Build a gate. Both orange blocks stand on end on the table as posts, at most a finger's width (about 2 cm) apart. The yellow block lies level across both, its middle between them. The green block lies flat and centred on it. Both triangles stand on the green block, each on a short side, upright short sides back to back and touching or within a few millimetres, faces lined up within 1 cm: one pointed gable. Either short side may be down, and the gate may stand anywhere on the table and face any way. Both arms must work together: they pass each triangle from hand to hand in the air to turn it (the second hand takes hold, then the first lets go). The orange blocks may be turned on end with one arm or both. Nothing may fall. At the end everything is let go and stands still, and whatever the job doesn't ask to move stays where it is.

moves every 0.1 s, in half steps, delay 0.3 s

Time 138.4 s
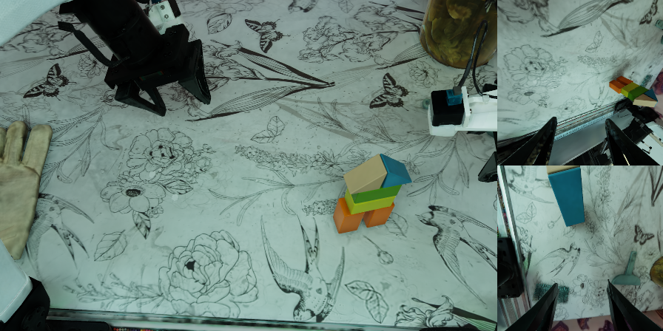C558 R576632333478597512506489599064 L483630352539591491591460494067

R510492500507498495500
R510492500507498497500
R508494500505500497500
R506498499
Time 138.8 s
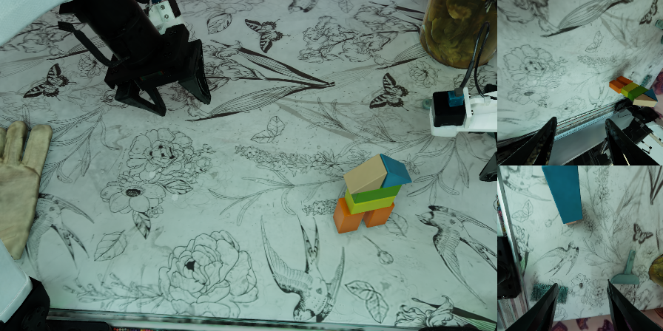C558 R576633333478597513506488599064 L483630352540591491591460494067

hold
hold
hold
hold
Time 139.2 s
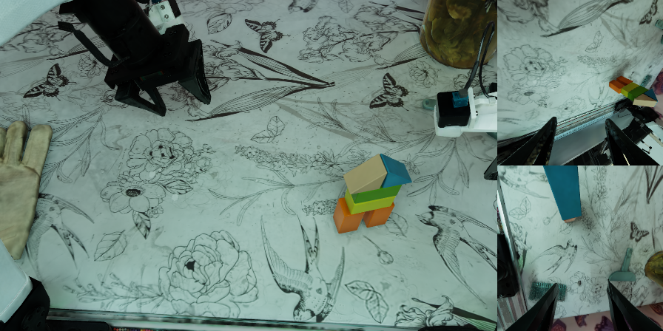C558 R578631333480597516506485599064 L483630352540591491591460494067

hold
hold
hold
hold
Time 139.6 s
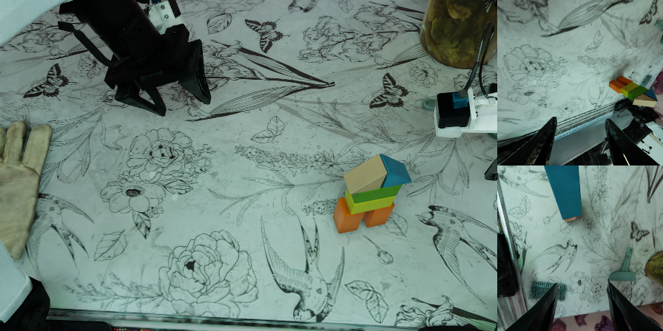C558 R578632333480597515506485599064 L483630352540591491591460494067

hold
hold
hold
hold
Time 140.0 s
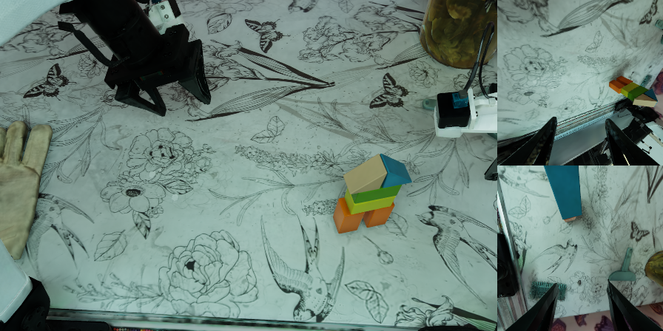C558 R578632333480597515506485599064 L483630352540591491591460494067

hold
hold
hold
hold
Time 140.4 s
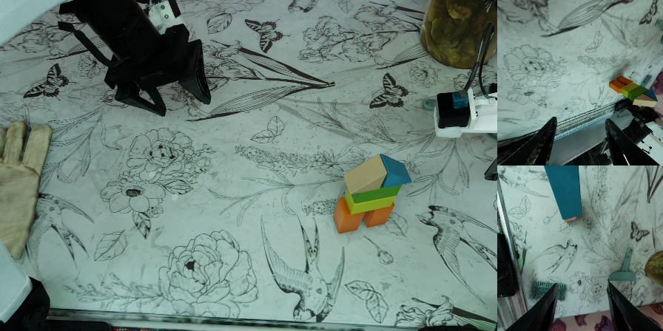C558 R578632333480597515506485599064 L483630352540591491591460494067

done
